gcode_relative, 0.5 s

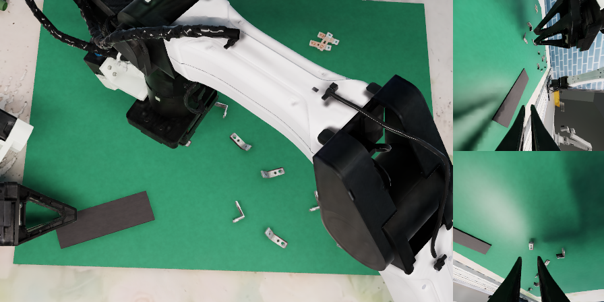R 306 -15 48, -6 -6 -100, 83 -56 -1, 24. L 200 119 48, 7 -92 -39, -20 -39 90, 8. Camera 1 -3 854, 32 -8 -94, -4 -100 7

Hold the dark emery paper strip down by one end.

T1 G91 G1 X0.2 Y0.2 Z-31.0 A0.2 B-0.3 C0.0 S22.5
T2 G91 G1 X-1.4 Y6.3 Z-13.7 A4.3 B0.5 C-0.2 S7.2
